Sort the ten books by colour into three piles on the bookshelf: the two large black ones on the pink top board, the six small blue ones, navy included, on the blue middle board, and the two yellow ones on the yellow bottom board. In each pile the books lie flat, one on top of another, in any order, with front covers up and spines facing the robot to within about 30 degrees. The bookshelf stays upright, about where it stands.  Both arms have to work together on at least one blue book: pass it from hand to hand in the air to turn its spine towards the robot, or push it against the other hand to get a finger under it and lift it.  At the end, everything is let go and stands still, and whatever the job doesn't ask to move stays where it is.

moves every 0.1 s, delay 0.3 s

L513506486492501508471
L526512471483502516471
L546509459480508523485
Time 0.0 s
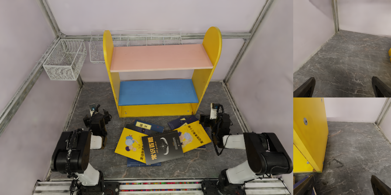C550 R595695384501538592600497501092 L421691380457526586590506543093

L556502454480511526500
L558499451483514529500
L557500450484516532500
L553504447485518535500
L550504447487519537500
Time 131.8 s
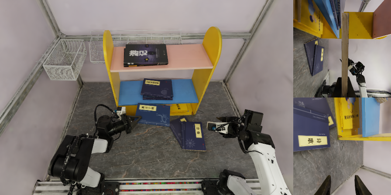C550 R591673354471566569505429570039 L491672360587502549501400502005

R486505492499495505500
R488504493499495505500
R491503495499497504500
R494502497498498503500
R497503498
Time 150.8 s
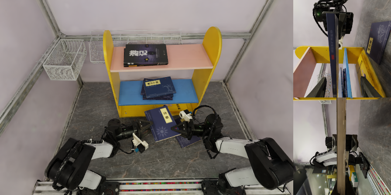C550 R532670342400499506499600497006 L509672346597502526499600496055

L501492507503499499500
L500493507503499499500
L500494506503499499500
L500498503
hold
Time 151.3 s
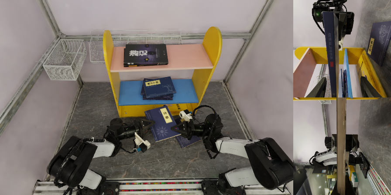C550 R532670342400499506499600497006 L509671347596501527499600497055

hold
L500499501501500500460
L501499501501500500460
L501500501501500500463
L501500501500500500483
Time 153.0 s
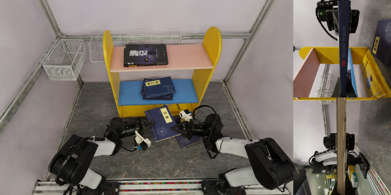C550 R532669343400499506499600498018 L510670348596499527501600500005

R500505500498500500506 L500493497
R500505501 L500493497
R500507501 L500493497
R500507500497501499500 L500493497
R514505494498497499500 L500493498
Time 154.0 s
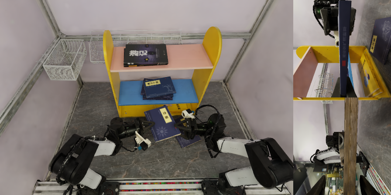C550 R539669343400498506498600497055 L509671348596500528500600499006

R528515506499518492500 L503491525500487499495
R528519510498521490500 L506489525501488499495
R530524513496525486500 L505492519500492500495
R532526514495526483500 L503498514499494500495
R536525513495527479500 L501503510497496501495
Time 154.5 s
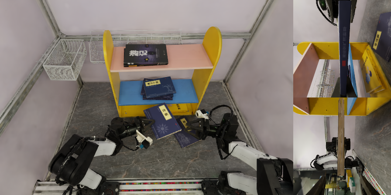C550 R552670346403504525504600500055 L510668352593498536502600501006

R540522513494528476500 L501504508498498501495
R546521510492528472500 L502504507498498501495
R551521506490528469500 L502504506
R557520500486528467500 L502504505
R560518494483528465500 L501503504
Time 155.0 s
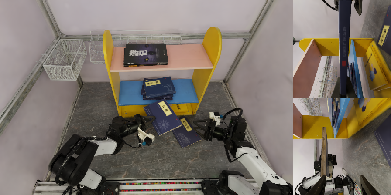C550 R566675351421525556525597493055 L511667354592497540502600502006

R553506495485523471500 L500502502
R544496497489518477500
R529498496492511485500
R516503495494505491500
R507507493495502495500
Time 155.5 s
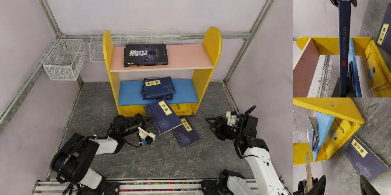C550 R585673354457553573551581471055 L511668356591499541501600500006

R504505494496501497500
R503502496498501498500
R503501497
R502499498
R501498499
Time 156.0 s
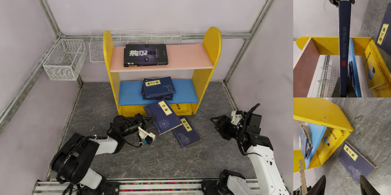C550 R588674353464559572554576464055 L511668356591499541501600500006

R500497500
R500498500
hold
hold
L497500525499485502495
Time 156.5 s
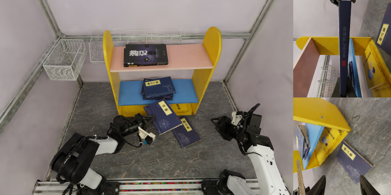C550 R589674353465560571555575464055 L511668356591499541501600500006

L493500550498469503495
L494498566498460504495
L494499571498457505495
L492500569497456505495
L490500566497455505495
L488500561497454505495
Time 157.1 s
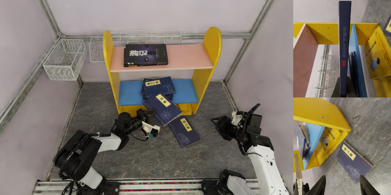C550 R589674353465560572555575464055 L513666371576501564500600499006

L487500558497454506495
L487501552497454505495
L489501548497455505495
L495498535498462503495
L500494525499469501495
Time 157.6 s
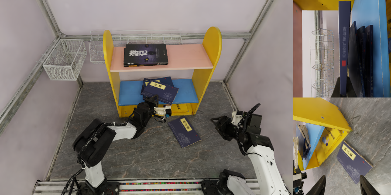C550 R589674353465560572555575464055 L515664395535505593497600496006

L500498511499480500495
L500503504499489498495
L496515501497494500495
L497522503496496500495
L498518503497497501495
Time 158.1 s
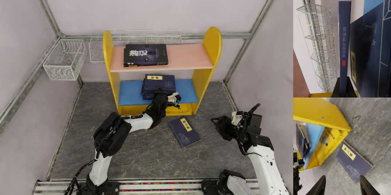C550 R589674353465560572555575464055 L518661405504505600497600495006

L498512502
L498505501
L498504501
L499504501
L499504501
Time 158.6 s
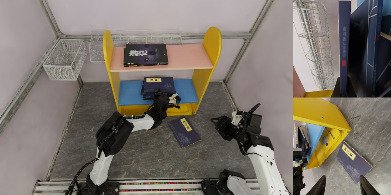C550 R589674353465560572555575464055 L518666406502508600496600492006

L498504501
L498505501
L499505500
L499504500
L499503500
hold
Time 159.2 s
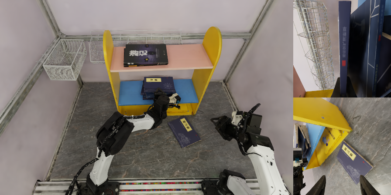C550 R589674353465560572555575464055 L518666406501508600497600492006

hold
R500500500500500500479 L498512498489499497533
R500500500500500500479 L497523496478499493533
R500500500500500500488 L496521495474498489523
L495520493472499488500
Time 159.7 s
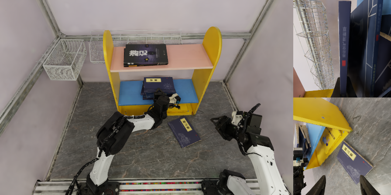C550 R589674353465560572555575464046 L518667406500509600497600491015

L494522491471498488500
L493522489469498488500
L493521489469497488500
L492520489470496487500
R495503503501493501500 L495512487478496489500
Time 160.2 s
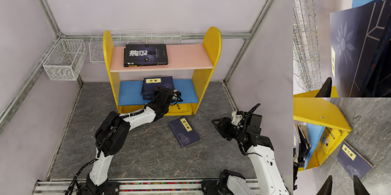C550 R589674353465560572555575464035 L517667407497533594515594468038

R491506507503487501500 L497504484486496491500
R489516510501482503500 L500503473490498494500
R489525512499480503500 L503502465492501495500
R489530511498479504500 L498501452490510498500
R488530509499479505500 L495501442488520500500
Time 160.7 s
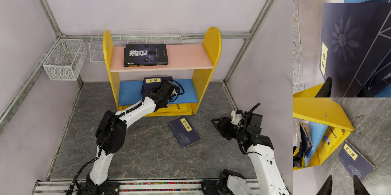C550 R588675354458558570556577470035 L515668406497551586529583452038

R488527508501480506500 L470499441486525501500
R488526507501481506500 L450492445487527501500
R488525507501482507500 L434490449490527500500
R488524506502483508500 L430491453492527499500
R489521508502484509500 L435499451494528498500
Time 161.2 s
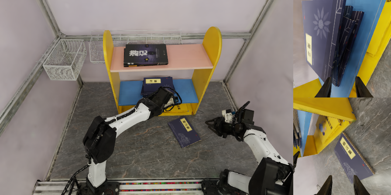C550 R585689359440559554555579475035 L508672386509564576517574435038

R490519509503484509500 L442504449495529498500
R490520509503485509500 L445509446498527497500
R490521507502486510500 L448510444500526495500
R489522503500488510500 L452511444503522493500
R488521501499489511500 L457511446504519492500
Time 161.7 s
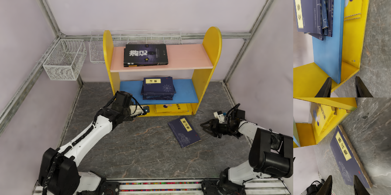C550 R582701363426554540551584482035 L473670370523568569506570429038

R489514500499491510500 L462511455504511493500
R491508501498493509500 L465511464504505494500
R493501500499495506500 L486508475502506495500
R493499497498496505500 L504506484501508495500
R493499493496497505500 L517502489501511496500
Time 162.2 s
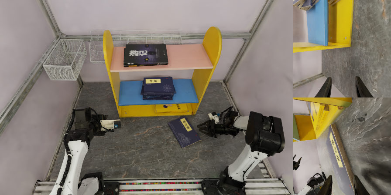C550 R580710366418547532545588486035 L445673354527564572509573432038

R493500491495498505500 L517502491501509496500
R493501491495498505500 L514503491500507496500
R493501491495498504500 L513503491500506496500
R494502492495499504500 L511501493500505496500
R495501495497499502500 L508500496500504497500
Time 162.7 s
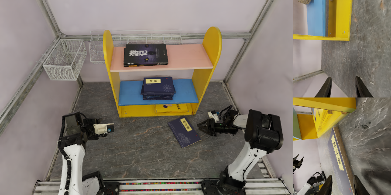C550 R580709367416545531544589489035 L442674352529563572508574433038

R496500497 L505500498
R498500499 L502501499
hold
hold
hold
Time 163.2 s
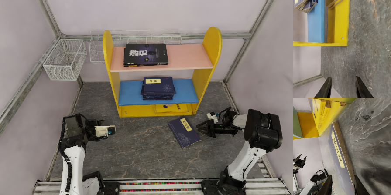C550 R579709365415543529541590486035 L445674350535561571507574433038

hold
R500503500
R500506500
R500507500
R500509501
R500510500
R500509500
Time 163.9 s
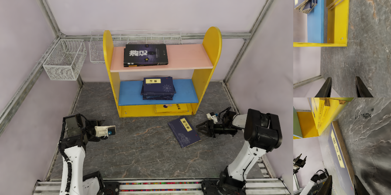C550 R579710365414543528541590485035 L445675350535561571507574433038

R500509499
R500510498
R499510498
R500512497
R500500500500500500500
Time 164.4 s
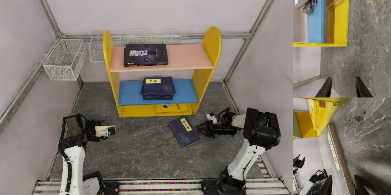C550 R579712366414543529541590486035 L445675350535561571507574433038

R500500500
hold
hold
hold
R499502501500502497500
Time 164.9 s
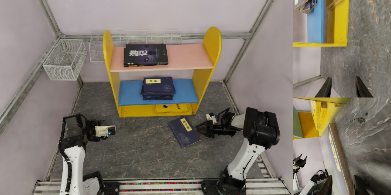C550 R578712366413541529539591487034 L445675350535561571507574433038

R498503503500505496500
R488502501500505496500
R479502498500504496500
R473501498500503496500
R472501499501504497500
R474501500501505497500
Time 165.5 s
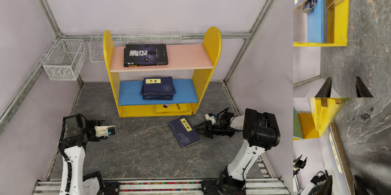C550 R574712365414541530539591486034 L445675350535561571507574433038

R474501500501505497500
R475501501501505497500
R476501501501505497500
R477500501500506498500
R477500501500507498500
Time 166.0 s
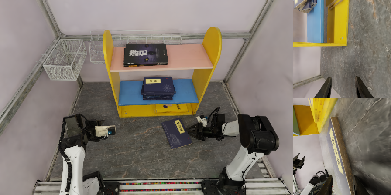C550 R561712361414542528540591487034 L445675350535561571507574433038

R477501500500506498500
R477501499500506498500
R482503493498504497500
R487506487495502497500
R499498495497503498500
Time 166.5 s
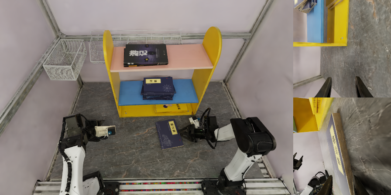C550 R549712358413542527540591487034 L445675350535561571507574433038

R508490503500505498500
R510490505501505498500
R508491506503504499500
R507495507503504499500
R506497507503504499500
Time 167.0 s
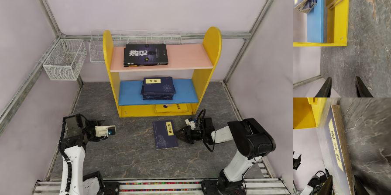C550 R545711355414544524542590484034 L445675350535561571507574433038

R505496507504503499500
R505496507504503499500
R504496507504503499500
R503496505503502499500
R501497503
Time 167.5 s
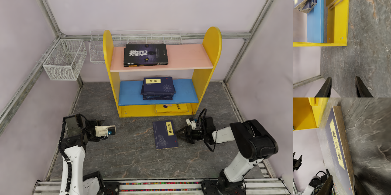C550 R546711356414545525542589483034 L445675350535561571507574433038

R501499502
hold
hold
hold
hold
